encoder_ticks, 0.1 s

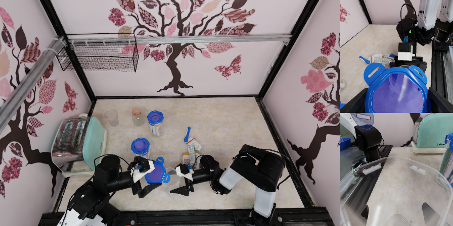R joints 50 108 23 70 -47 -8, 141 53 87, -13 97 -19, 99 12 -6, 76. L joints -31 25 29 -31 33 24, 132 116 217, 35 -85 -39, -94 -32 -13, 86. Camera -124 55 875, 64 0 -77, -2 -100 -1
2619,3282,2306,2845,1519,1953,76,1694,2335,2377,1690,2428,2316,86

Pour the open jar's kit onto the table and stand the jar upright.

2623,3329,2317,2921,1533,1953,64,1699,2396,2368,1737,2482,2380,76
